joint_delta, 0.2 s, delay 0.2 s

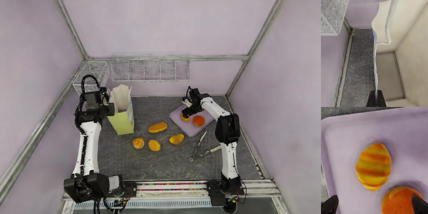R joints 15 129 112 -58 -5 -16, 483 -161 89, 24 15 -96, 52 -85 -1, 97. L joints 10 75 83 -47 3 8, 370 361 317, 75 9 -65, 4 -100 -8, 3. Camera -114 68 900, 64 -1 -77, -2 -100 0

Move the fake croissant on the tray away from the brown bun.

R500500500500500500501 L501534426639539471497
